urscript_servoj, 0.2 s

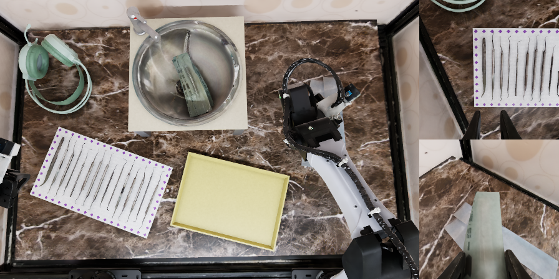R joints 17 117 86 -39 49 60, 464 -300 117, 43 -65 -62, -81 -58 5, 44. L joints 39 96 79 -64 16 58, 292 482 151, 30 -12 -95, -34 -94 1, 20. Camera 282 2 885, 13 1 -99, -1 -100 -2
servoj([0.2888, 2.0420, 1.5059, -0.6756, 0.8470, 1.0521]) # right
rq_move(135) # right
servoj([0.6858, 1.6753, 1.3807, -1.1092, 0.2864, 1.0086]) # left
rq_move(200) # left

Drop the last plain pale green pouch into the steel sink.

servoj([0.3710, 1.9394, 1.6258, -0.7162, 0.7566, 0.8366]) # right
rq_move(178) # right
rq_move(199) # left
